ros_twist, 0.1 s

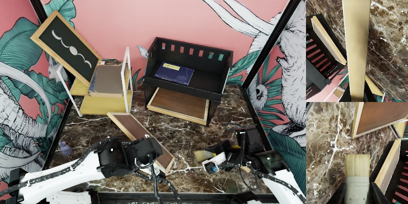R 182 -184 172, 37 54 -76, 73 34 60, 37. L 168 79 225, 55 -24 -80, -52 65 -55, 14. Camera -120 52 880, 63 0 -77, 1 -100 0

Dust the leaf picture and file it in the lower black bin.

right_twist: {linear: {x: 0.009, y: -0.061, z: 0.023}, angular: {x: 0.04, y: 0.06, z: -0.33}}
right_gripper: {position: 0.000}
left_twist: {linear: {x: 0.020, y: -0.084, z: -0.026}, angular: {x: -0.16, y: -0.20, z: 0.19}}
left_gripper: {position: 0.000}
